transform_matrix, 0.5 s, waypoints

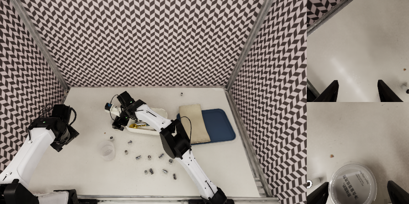R 426 159 62, 16 61 -78, 97 -25 1, 90. L 252 364 153, 22 32 -92, 80 -60 -1, 59. Camera -111 -60 877, 64 1 -77, 0 -100 -1
right matrix: 0.185 0.969 0.164 0.426 0.756 -0.246 0.607 0.159 0.629 0.012 -0.778 0.062; gripper: 0.090
left matrix: 0.554 0.802 0.224 0.252 0.735 -0.597 0.321 0.364 0.391 -0.014 -0.920 0.153; gripper: 0.059

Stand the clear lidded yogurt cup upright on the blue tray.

right matrix: 0.163 0.979 0.125 0.421 0.756 -0.205 0.622 0.172 0.634 -0.007 -0.773 0.050
left matrix: 0.552 0.803 0.225 0.253 0.735 -0.596 0.323 0.364 0.393 -0.013 -0.919 0.154
